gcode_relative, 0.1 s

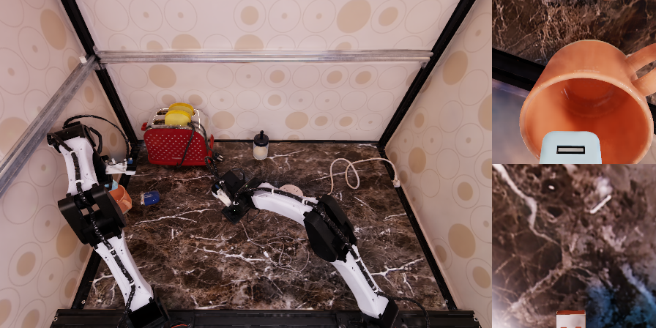R 353 108 26, 22 26 -94, 77 -64 0, 13. L 396 530 153, 9 5 -99, -95 -30 -11, 27. Camera -124 62 885, 64 0 -77, 0 -100 1

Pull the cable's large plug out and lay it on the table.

T1 G91 G1 X0.0 Y0.0 Z0.0 A0.0 B0.0 C0.0 S0.0
T2 G91 G1 X0.0 Y0.0 Z0.0 A0.0 B0.0 C0.0 S0.4
